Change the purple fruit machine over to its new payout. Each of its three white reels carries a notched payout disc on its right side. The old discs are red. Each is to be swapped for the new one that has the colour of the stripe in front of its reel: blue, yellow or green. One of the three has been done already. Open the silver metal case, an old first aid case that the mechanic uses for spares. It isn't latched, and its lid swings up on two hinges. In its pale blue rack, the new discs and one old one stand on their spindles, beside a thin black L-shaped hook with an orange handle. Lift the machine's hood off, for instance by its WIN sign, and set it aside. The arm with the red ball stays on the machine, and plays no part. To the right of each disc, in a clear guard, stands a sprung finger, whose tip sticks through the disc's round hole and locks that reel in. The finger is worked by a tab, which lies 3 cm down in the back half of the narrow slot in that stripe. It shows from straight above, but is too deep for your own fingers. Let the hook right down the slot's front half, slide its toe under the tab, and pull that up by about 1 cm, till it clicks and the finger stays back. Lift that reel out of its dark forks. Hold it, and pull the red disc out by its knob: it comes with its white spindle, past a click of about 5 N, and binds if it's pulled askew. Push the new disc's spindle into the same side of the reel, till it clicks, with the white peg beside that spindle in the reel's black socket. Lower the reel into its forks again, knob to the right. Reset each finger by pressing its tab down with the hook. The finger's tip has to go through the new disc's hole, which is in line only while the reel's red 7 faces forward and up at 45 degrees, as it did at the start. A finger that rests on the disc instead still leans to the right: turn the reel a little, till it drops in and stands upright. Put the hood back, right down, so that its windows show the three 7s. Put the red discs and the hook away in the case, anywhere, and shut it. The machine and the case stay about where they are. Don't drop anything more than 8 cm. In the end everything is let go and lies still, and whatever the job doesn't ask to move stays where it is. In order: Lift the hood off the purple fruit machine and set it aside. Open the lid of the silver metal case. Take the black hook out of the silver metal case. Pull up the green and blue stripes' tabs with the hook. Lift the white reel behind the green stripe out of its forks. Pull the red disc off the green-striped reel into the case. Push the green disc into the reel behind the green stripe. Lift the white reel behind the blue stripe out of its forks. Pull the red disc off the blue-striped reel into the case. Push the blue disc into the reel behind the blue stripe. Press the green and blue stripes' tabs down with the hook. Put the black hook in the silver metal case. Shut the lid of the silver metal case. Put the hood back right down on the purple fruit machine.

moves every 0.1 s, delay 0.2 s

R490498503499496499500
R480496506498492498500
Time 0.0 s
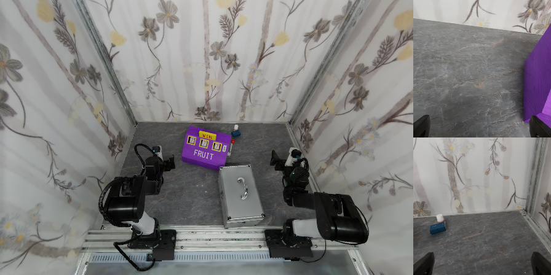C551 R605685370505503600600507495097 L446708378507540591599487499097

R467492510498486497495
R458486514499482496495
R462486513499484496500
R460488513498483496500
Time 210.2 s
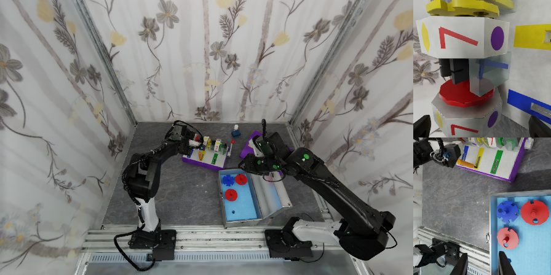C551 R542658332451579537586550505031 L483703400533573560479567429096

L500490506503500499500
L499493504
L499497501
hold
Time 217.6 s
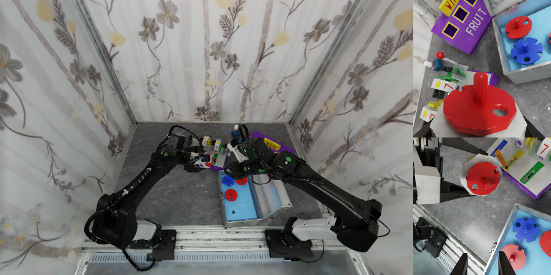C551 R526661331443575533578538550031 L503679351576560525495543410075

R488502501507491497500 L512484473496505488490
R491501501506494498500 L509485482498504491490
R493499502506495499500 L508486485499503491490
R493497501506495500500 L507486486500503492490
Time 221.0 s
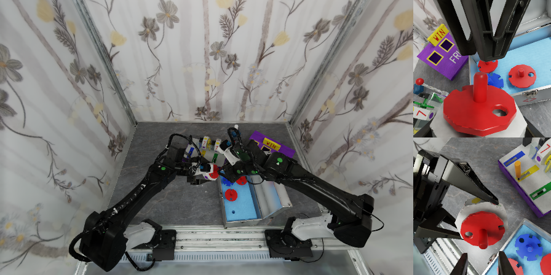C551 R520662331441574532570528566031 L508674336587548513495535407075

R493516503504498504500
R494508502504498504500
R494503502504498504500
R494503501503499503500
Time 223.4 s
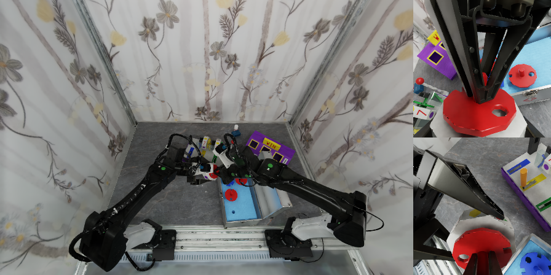C551 R515669334436568535568528568012 L508675336586549514495535407075

R501499499499500500488
R501497499 L500501500499500500490
R501496499500500501490 L499503501499499501490
R501494499 L497506501498498502490
R501492499501499502490 L496509502497497503490
R501491499 L495512502497497504490
R500489499501500503490 L493514503496496505490
R501489500501500503490 L493514503496496505490
R501487500502500503490 L492516503496496506490
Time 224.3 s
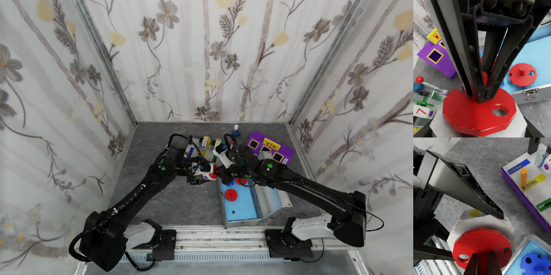C551 R515670334436568536568528568012 L508675336586549514496535406075

R500486500502500504490 L492518503495495507490
R500485500502500504490 L491519503495495507490
R500485500502500504490 L491520503495495507490
R500484500502500504490 L491519502495495506490
R500484500502499504490 L493517501495496506490
R500484500502499504490 L494515501495497505490
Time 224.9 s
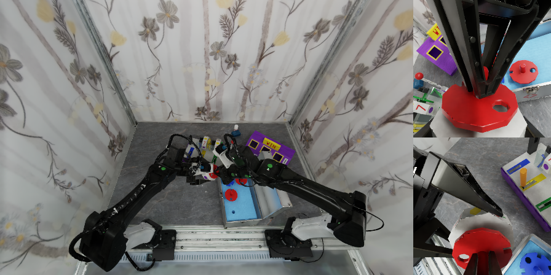C551 R515670334436568535568528568012 L507676336585551516497534406075

R499483500503500505490 L494513501495497504490
R500483501503500505490 L494513501496497504490
R500484501503500504490 L495512500496498504490
R499485502503500504490 L496511500496498503490
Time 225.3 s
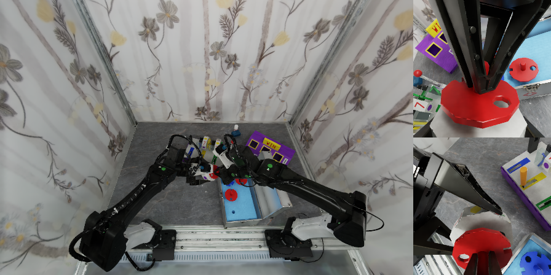C551 R515670334436569535568528568012 L507677337584552516497534406075

R496487502503500504490 L497509500496499502490
R494488503503500504490 L498507499497500502490
R494488504503500505490 L499505499
R494487504503500505490 L500502498
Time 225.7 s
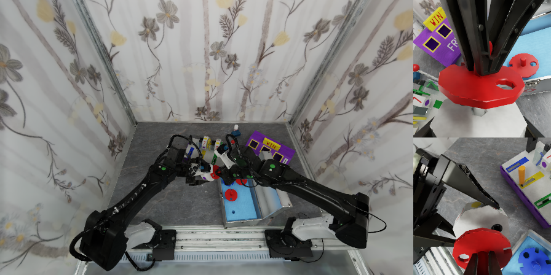C551 R517669333437569535568527568012 L506679337582555516498531405075

R494487504503500505490 L501501498
R494488504503499505490
R495493503501499503490 L503496499
R503513497497500496490 L504490501504501497490
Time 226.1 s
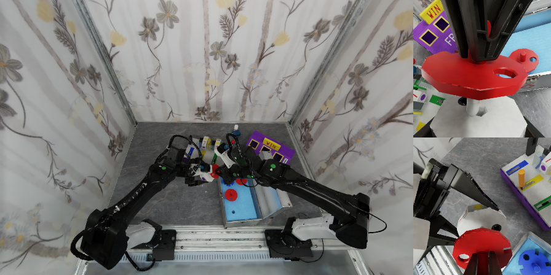C551 R515665334434565538567528569012 L504682337580558516499528404075

R503519495495499494490 L504491502504501497490
R504518496495500494490 L503491502504501497490
R504518497496500495490 L503491502504501497490
R504518497496500495490 L502492502504501498490
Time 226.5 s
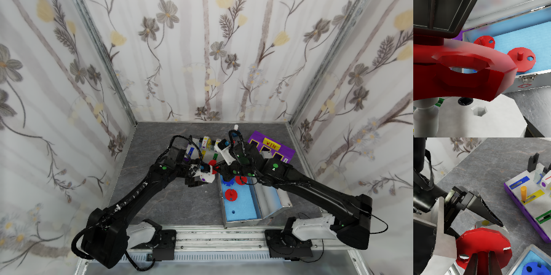C551 R514661335431561539565529570012 L505682336580558515498527404075

R504518497496500494490 L502493501503501498490
R505517498496500494490 L502494501
R505515498497500495490 L501496500
R504510498498501497490 L501497500
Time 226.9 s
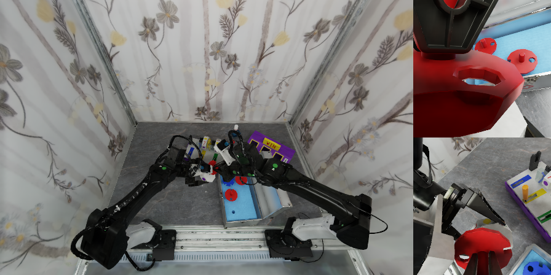C551 R514663334432563538565529570012 L505681337581556516498529404075

R502505498 L501498500
L501498500
R502500501 L501498500
R510494496499501498490 L501498500
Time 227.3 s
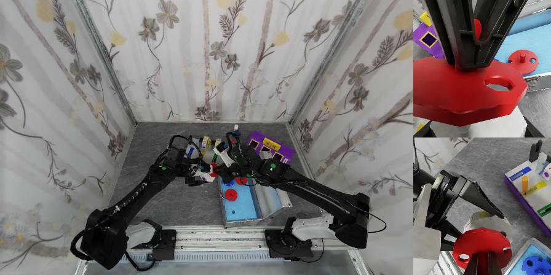C551 R514666334433565536566529569012 L505681337581556516498530405075

R517487490499500497490 L501498500
R524494480495500491490 L501498500
R527496473494500487490
R527502471492500484490
R527510468490500481490
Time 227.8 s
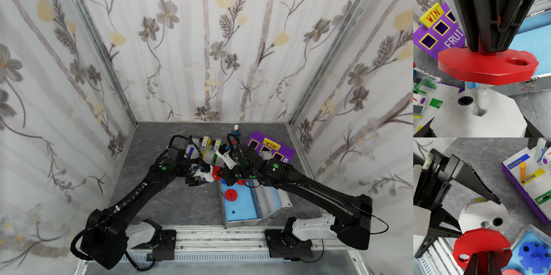C551 R520667329439573532568527568012 L505680337582555515498530405075

R527515469489501479490 L498499502501500499490
R526516469489502478490 L497499503502501497490
R524518470489502476490 L497499504503503496490
R524518470488502476490 L496500504503503495490
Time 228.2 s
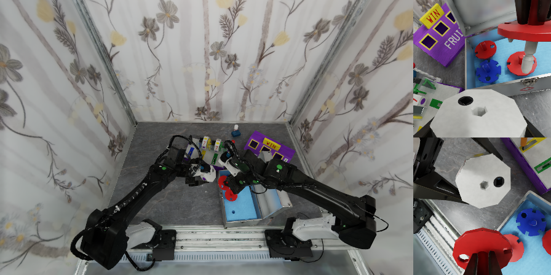C551 R526671320452585523571522567012 L506680337582555515497530405075

R524517471489502476490 L495503503503503496490
R524515471489502476490 L495506502502504496490
R522517473490502479490 L496509500500503498490
R520518477492502482490 L496511499
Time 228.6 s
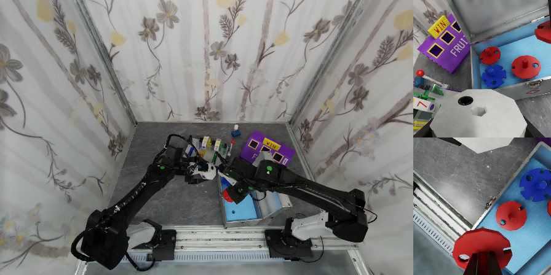C551 R532678309476597510575512564012 L505677338586549515496536407075

R516512486495502488490 L497512498497501500490
R513515491497502491490 L497514499496500501490
R510518494498501493490 L496514499496499501490
R508519495499501495490 L496514499496499501490
